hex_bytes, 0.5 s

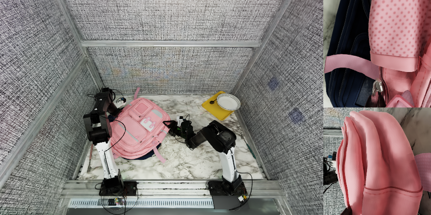R 29 821 515, -78 22 58, 22 97 -9, 56. L -332 807 596, 5 98 20, 81 8 -58, 5. Camera 886, 0 77 64, 100 0 0

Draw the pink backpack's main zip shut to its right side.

7F57F08038047FD806D5E55782171C62B7F1A1AFFF
